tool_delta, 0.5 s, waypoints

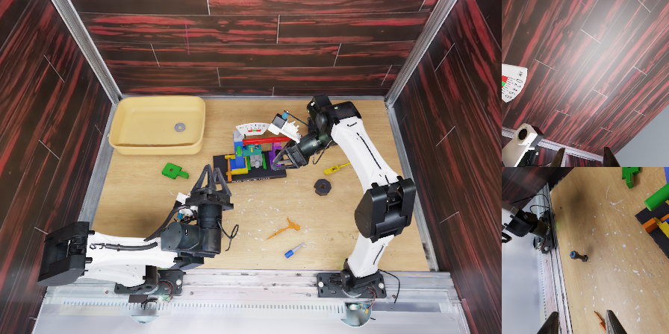R 65 735 423, -80 57 -20, 24 61 75, 35. L -101 642 348, 0 -12 99, -57 -82 -10, 28. Camera 981, -1 87 49, 100 1 0

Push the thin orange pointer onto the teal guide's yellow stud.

R447498530488458475491 L500501501500500500501
